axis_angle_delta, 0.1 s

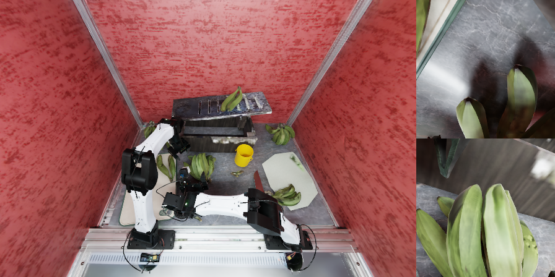R 255 120 132, 94 -10 -31, 1 -95 32, 87. L 389 197 107, -1 -17 -99, 70 -71 11, 54. Camera -51 59 797, 63 -1 -77, 0 -100 1

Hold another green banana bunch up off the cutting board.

right position: 0.0 0.6 -0.3; rotation: 1.00 0.04 0.01 2.1; gripper: 8.8
left position: -1.3 0.4 -0.4; rotation: -0.23 0.97 -0.11 4.5; gripper: 5.4
